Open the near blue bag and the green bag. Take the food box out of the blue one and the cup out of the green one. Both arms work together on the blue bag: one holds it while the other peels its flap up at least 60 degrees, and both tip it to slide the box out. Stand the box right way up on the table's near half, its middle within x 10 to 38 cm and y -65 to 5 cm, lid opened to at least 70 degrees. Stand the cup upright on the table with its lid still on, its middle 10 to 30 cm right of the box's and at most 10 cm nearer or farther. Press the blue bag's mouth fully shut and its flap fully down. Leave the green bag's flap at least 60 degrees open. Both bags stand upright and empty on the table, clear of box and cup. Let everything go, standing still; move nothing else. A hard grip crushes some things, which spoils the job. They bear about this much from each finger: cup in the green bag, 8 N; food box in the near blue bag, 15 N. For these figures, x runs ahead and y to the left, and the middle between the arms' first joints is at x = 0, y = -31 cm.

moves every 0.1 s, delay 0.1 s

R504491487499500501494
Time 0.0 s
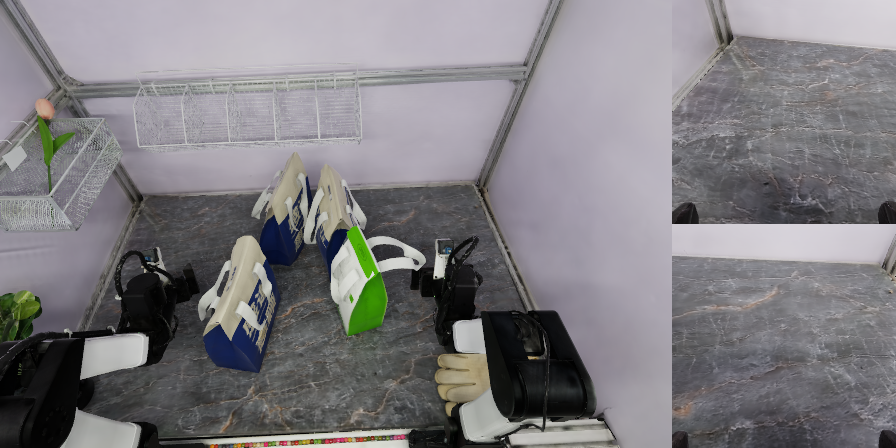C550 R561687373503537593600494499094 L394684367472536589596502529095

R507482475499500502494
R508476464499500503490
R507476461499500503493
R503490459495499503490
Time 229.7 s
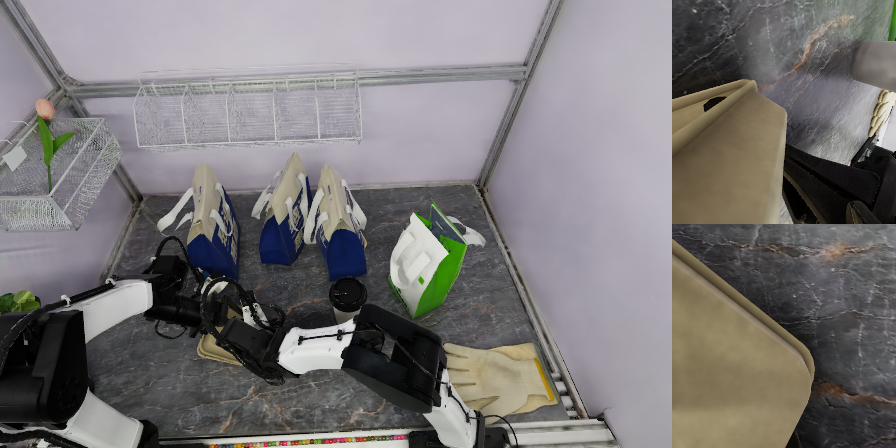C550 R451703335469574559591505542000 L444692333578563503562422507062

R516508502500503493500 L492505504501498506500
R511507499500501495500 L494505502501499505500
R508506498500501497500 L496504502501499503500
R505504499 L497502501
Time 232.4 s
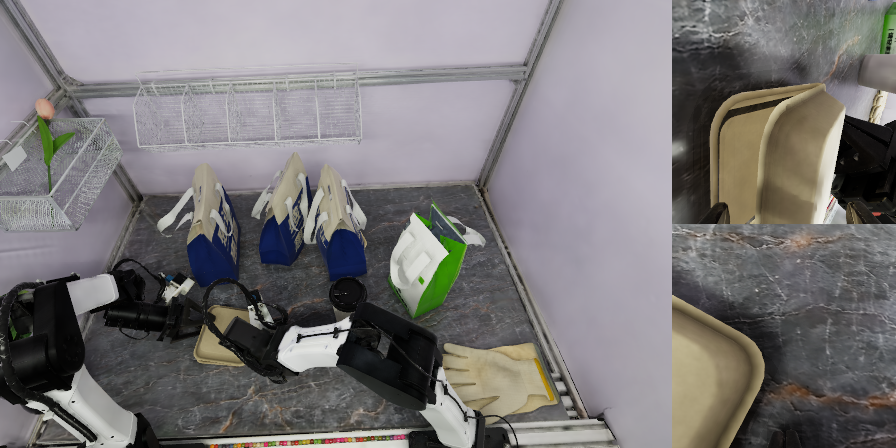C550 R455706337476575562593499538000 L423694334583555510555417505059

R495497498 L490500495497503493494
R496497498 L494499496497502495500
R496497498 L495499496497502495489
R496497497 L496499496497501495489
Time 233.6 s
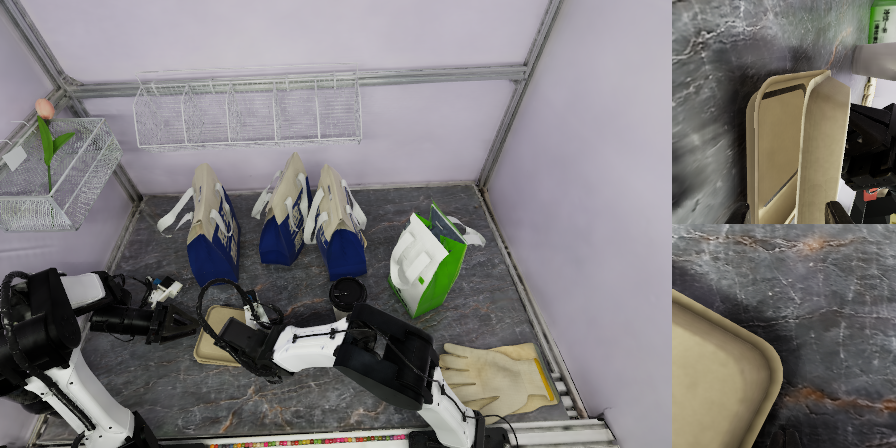C550 R453705336476575561592499538000 L416696333587549509549413500040

L501499496494500497500
L501499497495500498500
L501499498496500499500
hold
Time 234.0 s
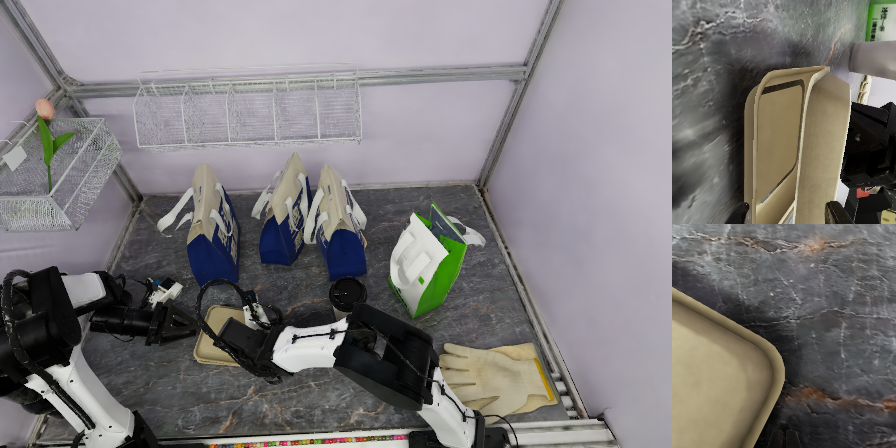C550 R453705336476575562592499538000 L416696333588548507548412503040

hold
hold
hold
hold
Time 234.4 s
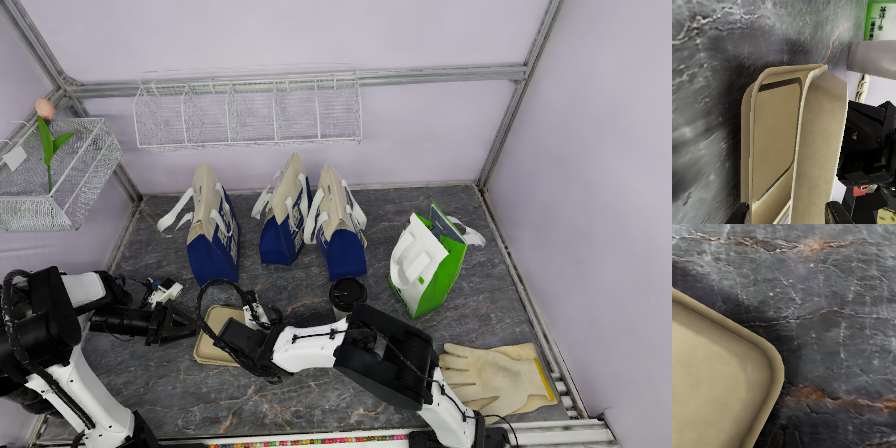C550 R453705336476575562592498538000 L417695332588547506547412504040

R498499498 L498507500500501500470
R497500496 L497513499500501500470
R496500494 L498514498500501500474
R496500493 L499512498502501501489
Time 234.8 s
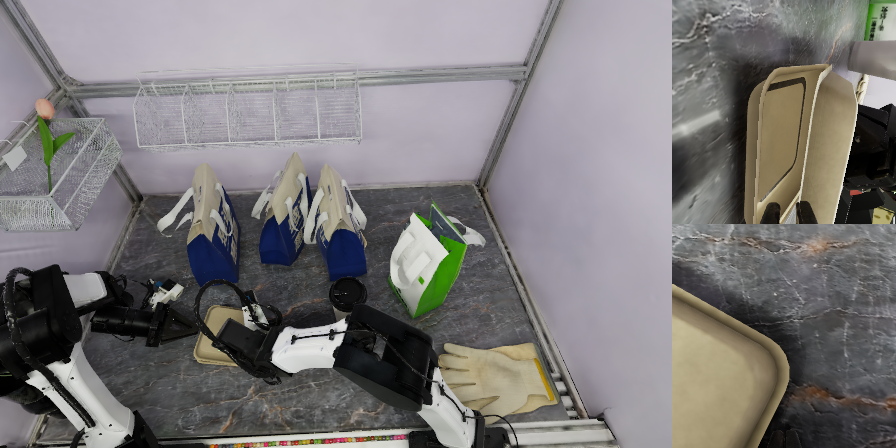C550 R452705336476575562592499538000 L416697332589546505546411507006

R497500493 L501509498503501501500
R497500494 L503508497503501501500
R499500496 L512509494
R501501499 L521510493502501499500
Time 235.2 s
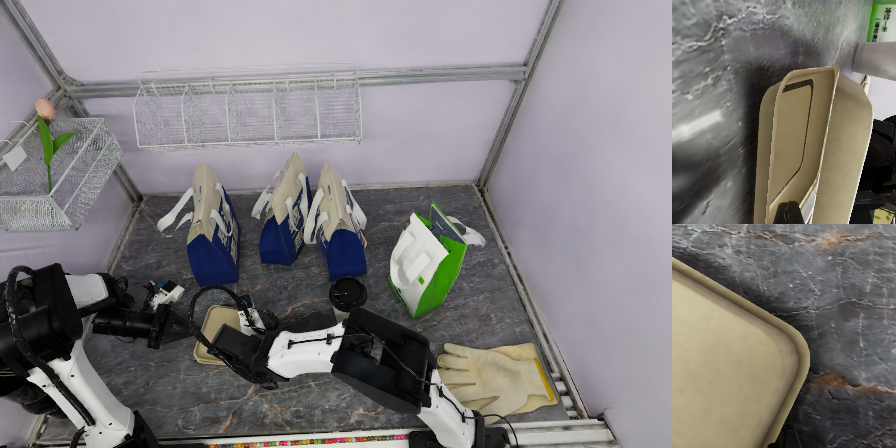C550 R451705334475575561592499539000 L416698333588546506546411506000

R502501500 L519508495
R502501501 L519504501504500500500
R502501501 L516502505505499500500
R502501501 L516501504505499500500
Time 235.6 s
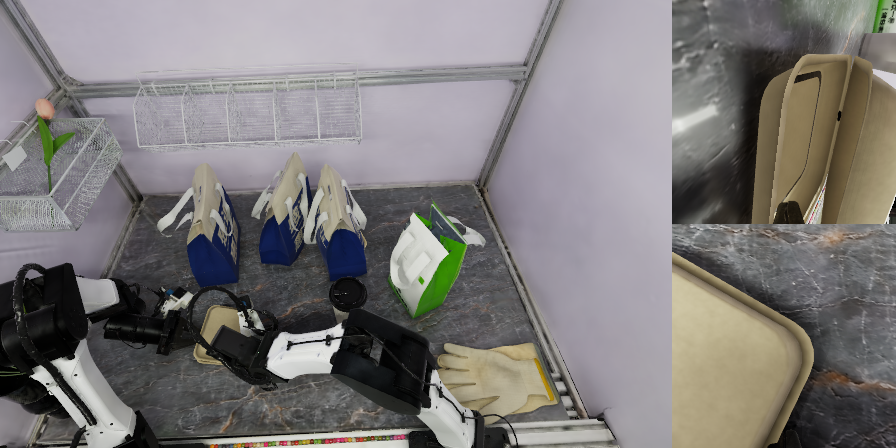C550 R450705333475575562592499538000 L422702330589545503545411508000

R502501501 L512500504505499500500
L510500504505499500500
L509500504505499501500
L511500503505500501500
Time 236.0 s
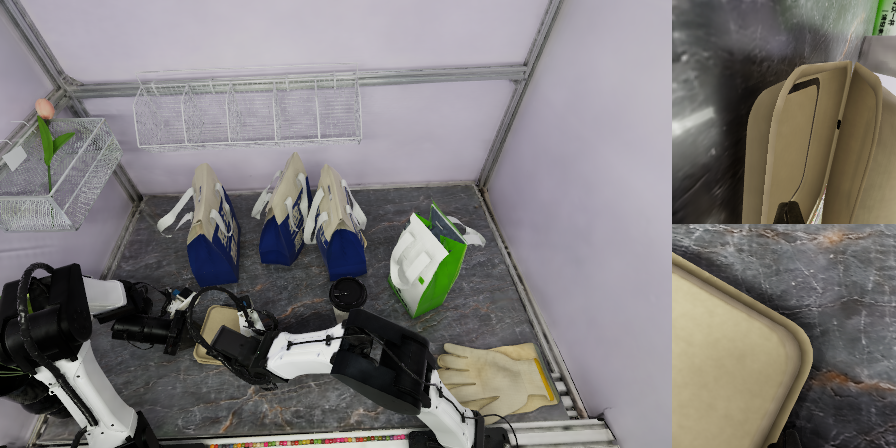C550 R450705333476575562592499538000 L425703330589545504545411508000

L511501502505500501500
L511501502505500501500
L509501502504500501500
L507501502504500501500
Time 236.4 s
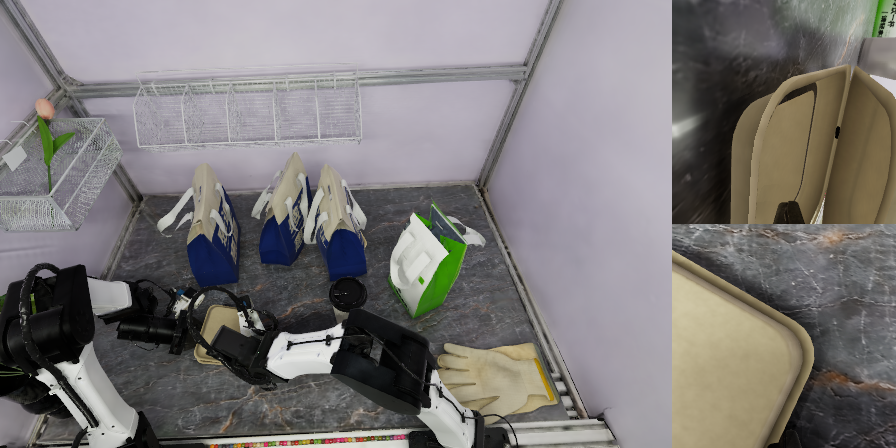C550 R450705333476575562592499538000 L428703331589545505545411508000

L504500501504500501500
L503500501505500501500
L502500500505501501500
L502500500505501501500
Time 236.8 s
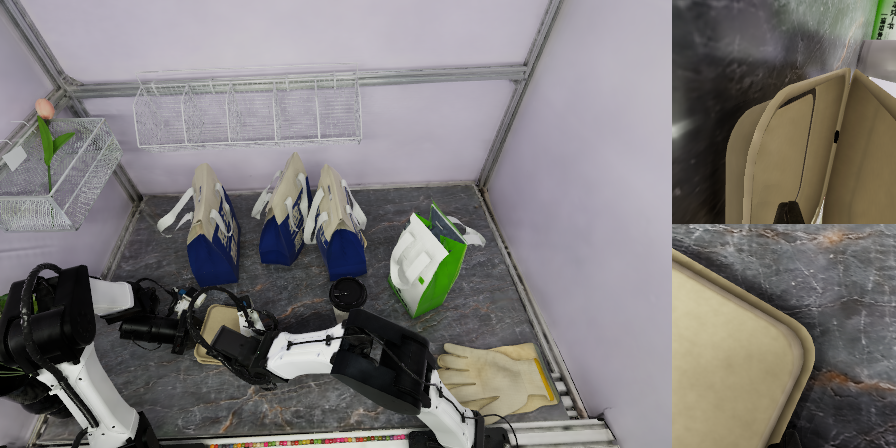C550 R450705333476575562592499538000 L429703331589545505544411508000

L502500500504501501500
hold
hold
hold
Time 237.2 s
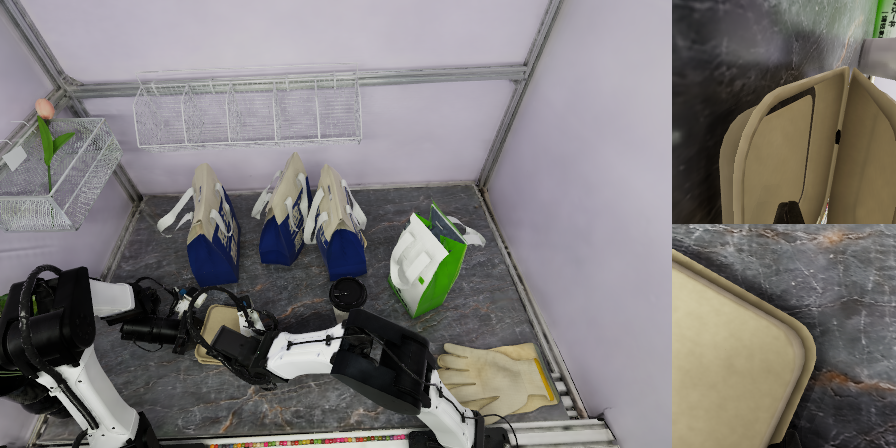C550 R450705333476575562592499538000 L429703331589546506545411504000

hold
hold
R511490500
R521479500
R521474500
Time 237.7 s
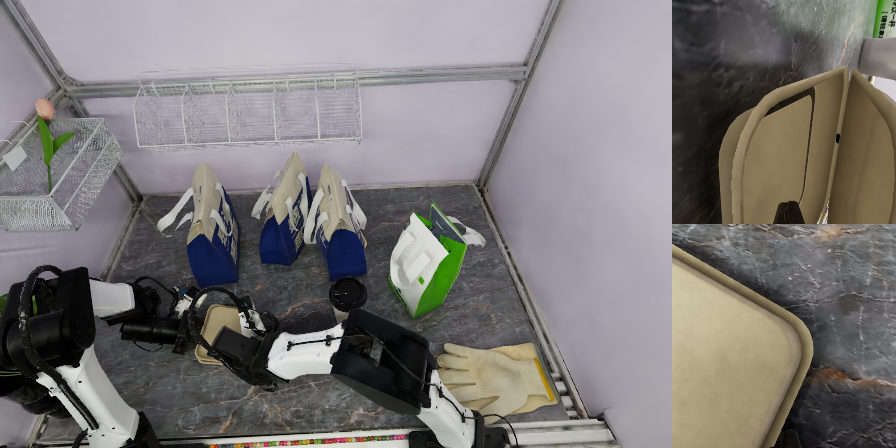C550 R451705333476575561592498538000 L429703331589546506546411504000

R520461496
R516454492500500503500
R517453487
R519452484 L502498499499500502523
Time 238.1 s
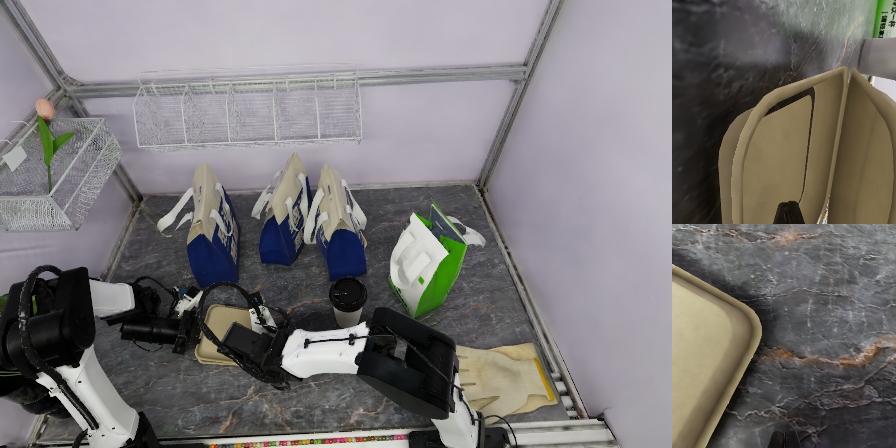C550 R459697332478576561593497537000 L429703331589546506546411504000

R521455480 L505496499499500505523
R522457476 L506496499499500507516
R516467481 L505501499498500507500
R517468482 L503503500498499507523
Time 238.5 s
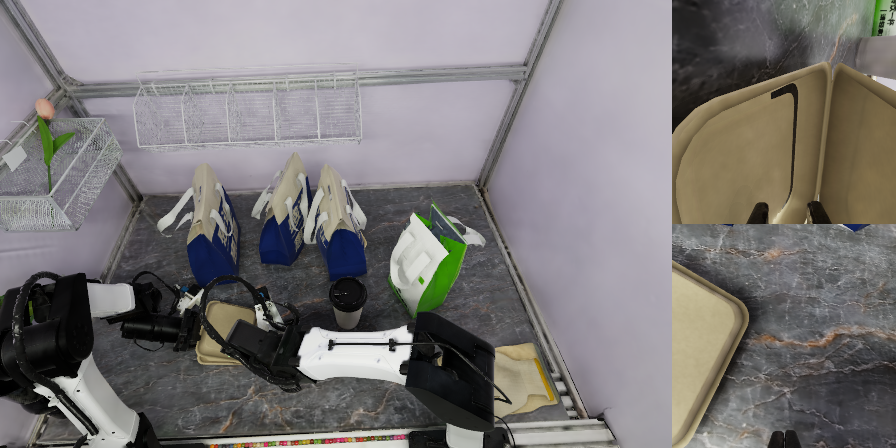C550 R465685327477576561593498537000 L431700331587548506548412503022

R518470483 L503503500498499507523
R518467483 L503502500498499507512
R516467484 L502504501498500507500
R512473488 L501505501498499506500
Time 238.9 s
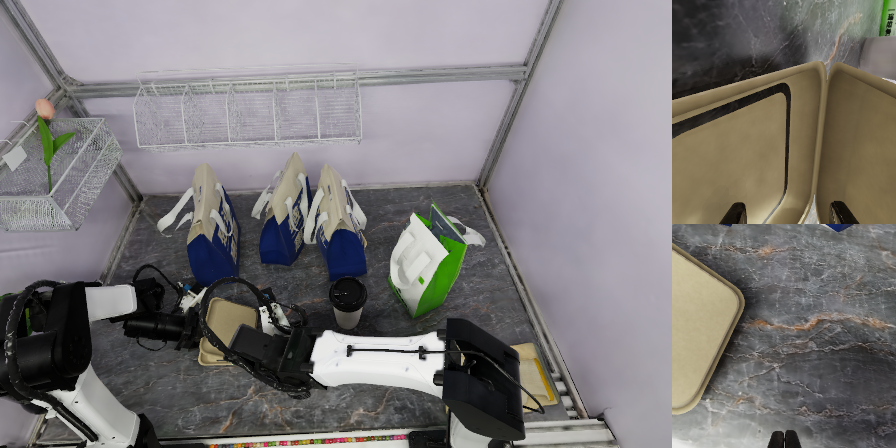C550 R470678322478576561593497537000 L433699331585552506552415504044

R507480493 L503502502499499507517
R503484496 L506499502499499509517
R500485498501500503500 L504500502500500508509
R498484498502499504500 L503503502499499508517
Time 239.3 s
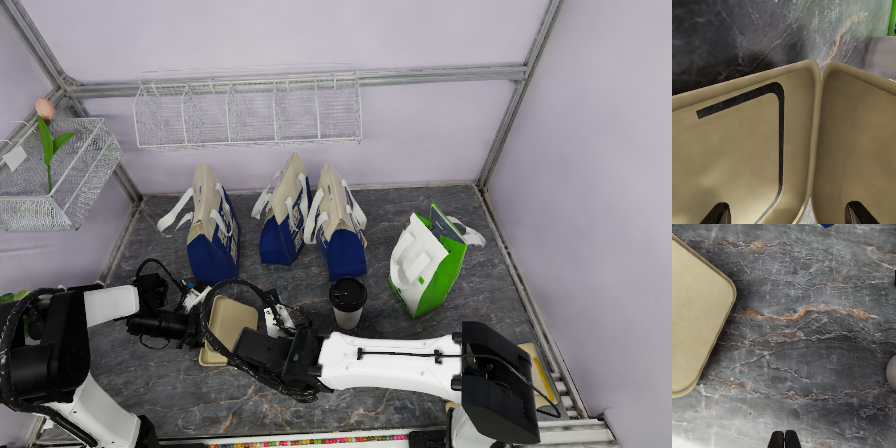C550 R472676320479577561593496537000 L435698331583556506556417504061

R497483499502499505500 L502503503498498508517
R497484499502499505500 L504502502499499508509
R497485499502499505500 L504501503499499508517
R497490499501499503500 L504501503499498508517
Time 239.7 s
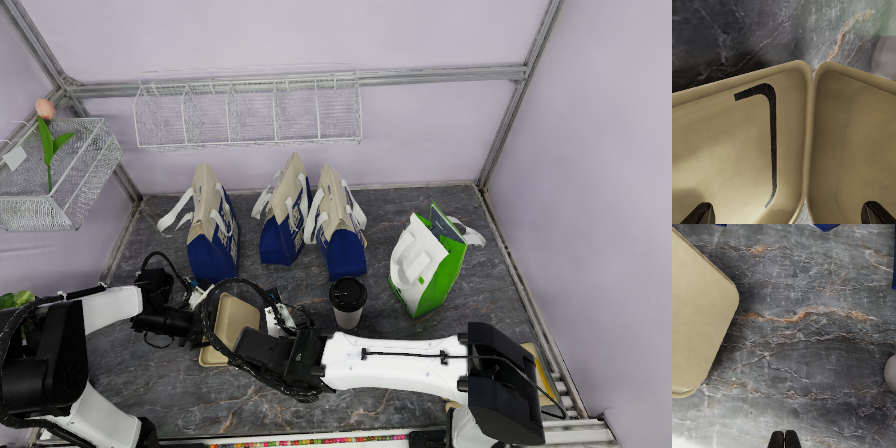C550 R473674320478576561593497537000 L437697330579561505561421504081

R497495500 L504501504499498508509
R497498500 L501502504500498507500
R497498501 L499503504500498505500
R498499501 L497504505500498503500
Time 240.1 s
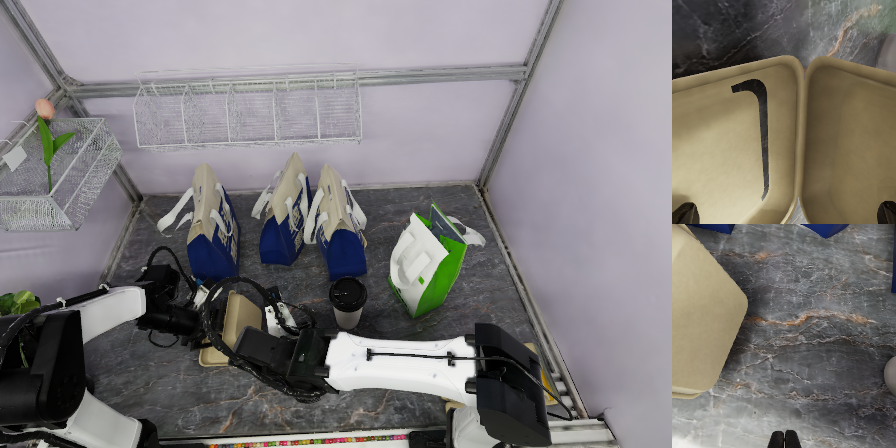C550 R473672320477575561593498537000 L439696330576565504565424506094

L498504505
L498504505
L498504505
L498503504
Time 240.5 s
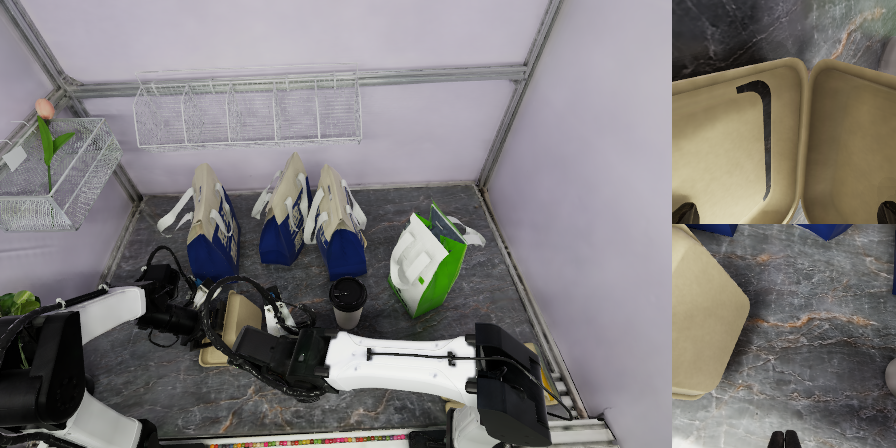C550 R472672320476575562593499538000 L438696330575566504566425507094

L499503503
L499502502
hold
hold
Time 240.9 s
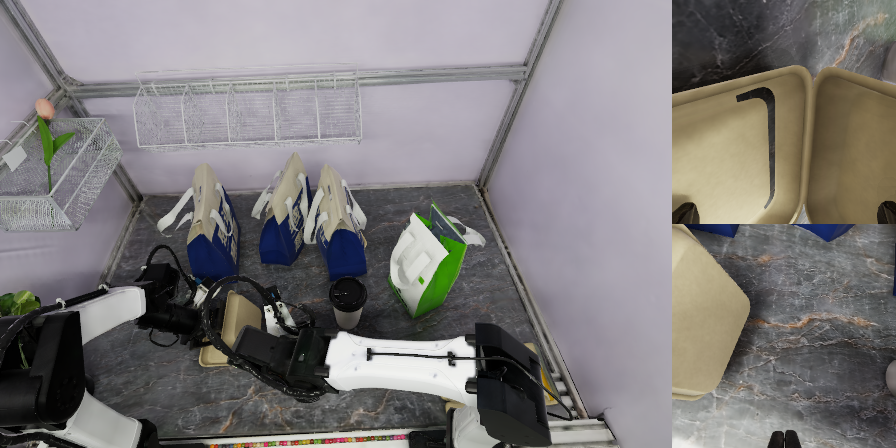C550 R472672320476575562593499538000 L438697331574567505567426506094

hold
hold
hold
hold
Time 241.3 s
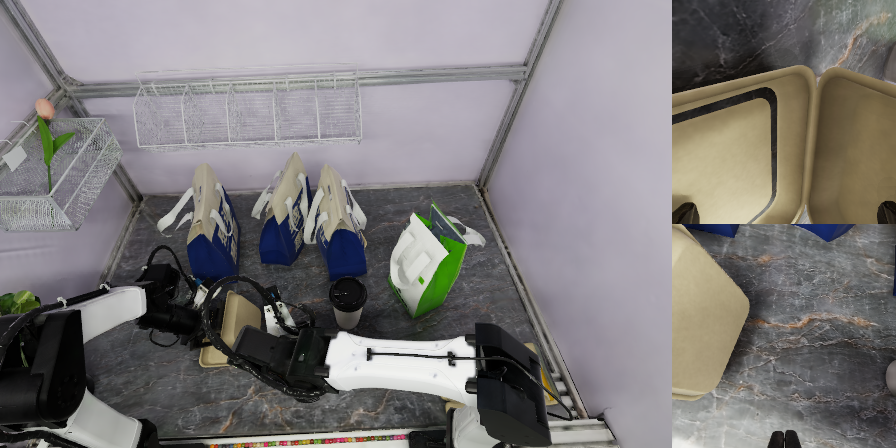C550 R472672320476575562593499538000 L438697331574567505567426507094

hold
L507498500500500509500
L513497500500500517500
L518495500500500523500
L514493503501498523500
L506493507501495520500
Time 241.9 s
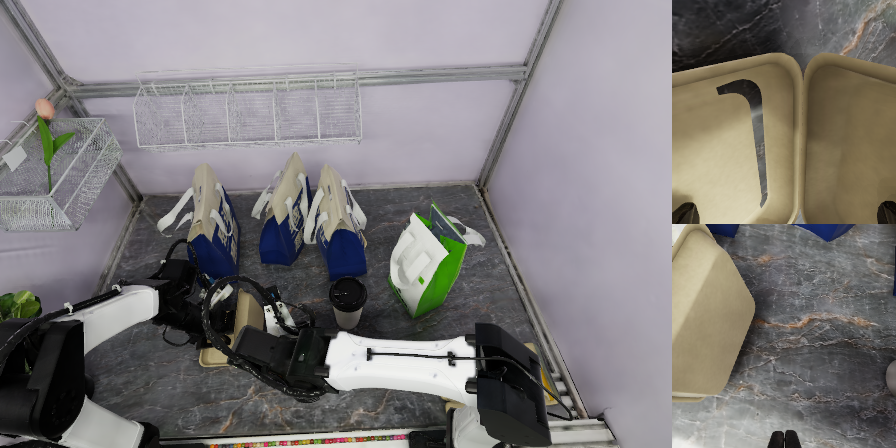C550 R472672320476575562593499538000 L444697329564577500577436504094

L502495505500494517500
L501496502500495514500
L502495501500496512500
L501495502501497508500
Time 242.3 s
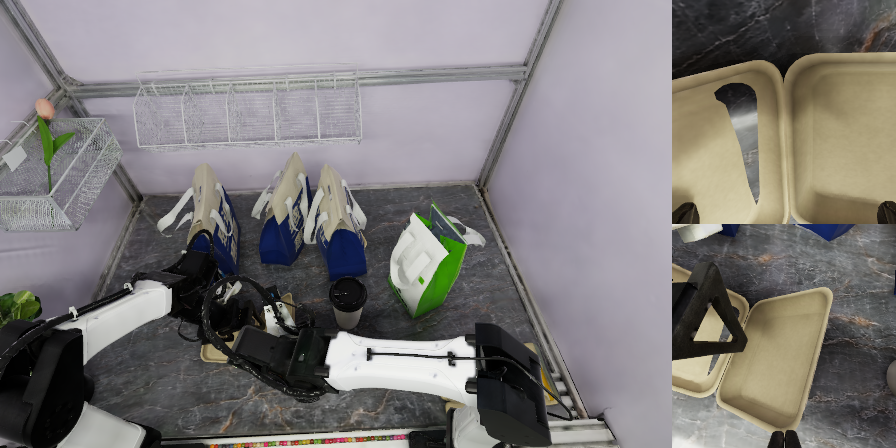C550 R472672320476575561592499538000 L447697330551586500586449506094

L502494503501497506500
L503495502501497505500
L504494502501498504500
L503495502502499503500
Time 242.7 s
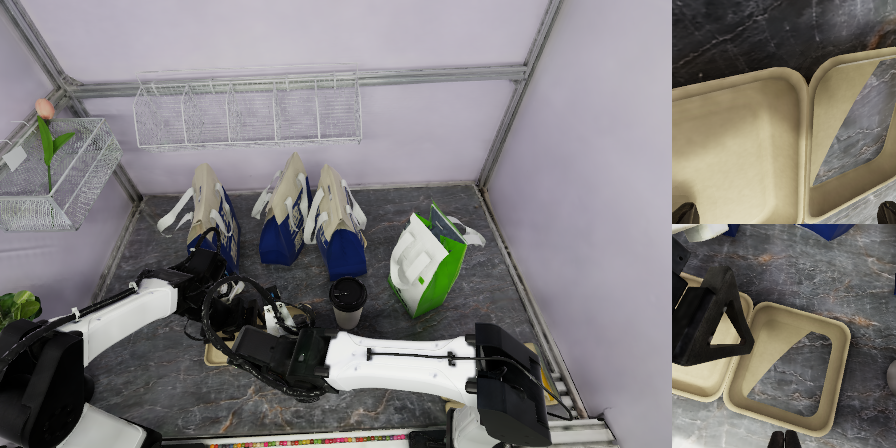C550 R472672320476575561592499538000 L448696331546589501589455508094

L500496503502499502500
L499496502
L500496502
L500496502
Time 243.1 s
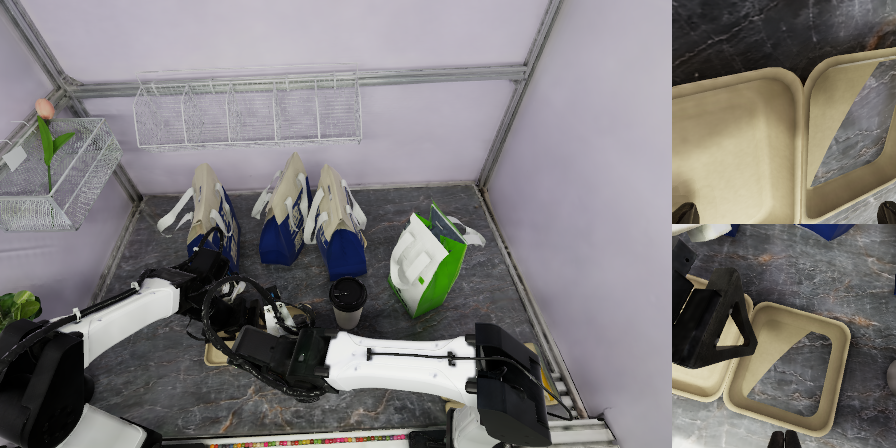C550 R472672320476575561592499538000 L448696331544590501589456508094

L500496502
L500496502
L500496501
L501496501
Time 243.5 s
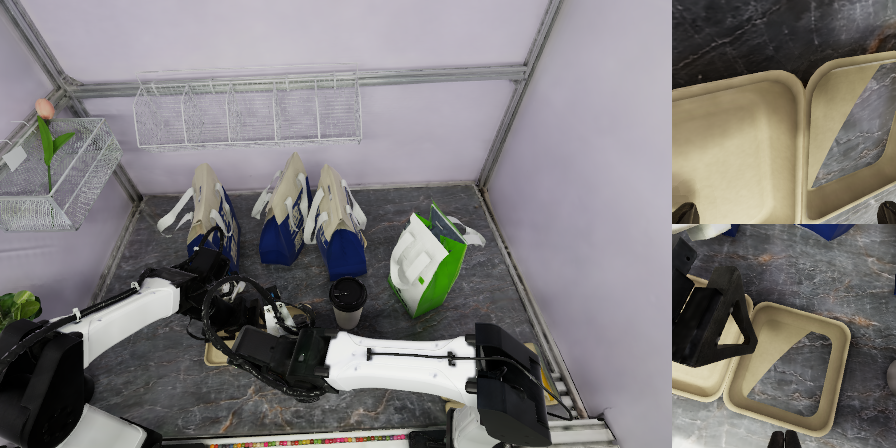C550 R472672320476575561592499538000 L448696331543590502590457508094

L501497500
hold
hold
hold
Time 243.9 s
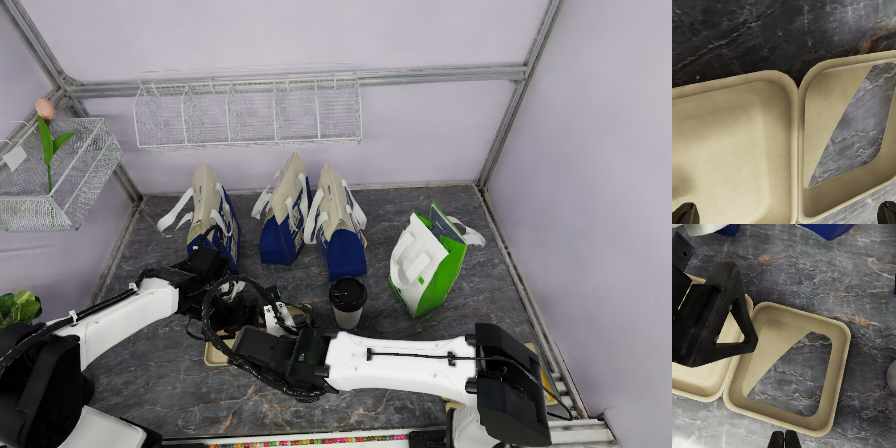C550 R472672320476575561592499538000 L448695331543590503590456507094

hold
R504495499500501500524 L494487500
R509489498500501500524 L488473499
R511487498500501500516 L486467500
R514481498500501500524 L481464496
R516476498501500501524 L478467490
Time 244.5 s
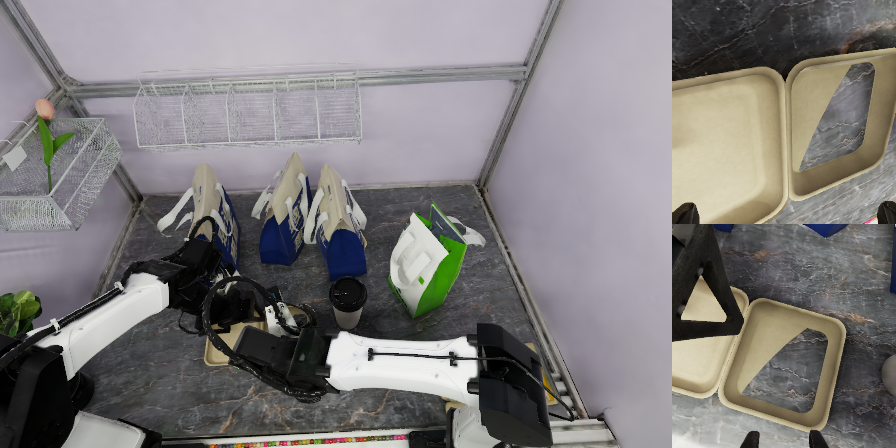C550 R473672319477576561592497538029 L446687332544590505590456507094

R515476498501500502512 L479473486496501500500
R515475498501500502525 L478471484496502499500
R515477498500500501524 L478471483496502498500
R514479498500500500512 L479472484496502497500
